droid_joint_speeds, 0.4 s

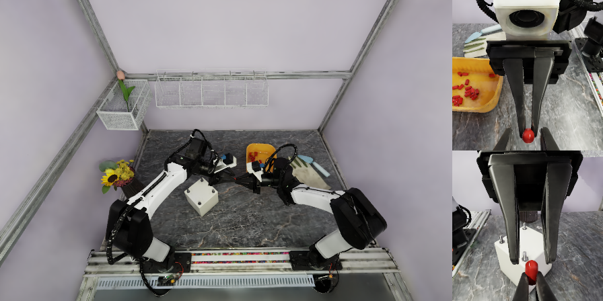R joints 30 89 40 40 -59 -6, 264 7 196, 3 99 -10, 100 -3 -2, 9. L joints -25 86 71 -39 53 49, 267 32 222, -3 -87 -49, -100 4 0, 22. Camera -124 60 877, 63 -1 -78, -2 -100 0

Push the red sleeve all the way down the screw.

[0.00, 0.01, 0.01, 0.00, -0.01, 0.00, 0.95, 0.00, 0.00, -0.01, 0.00, -0.01, 0.00, 0.77]
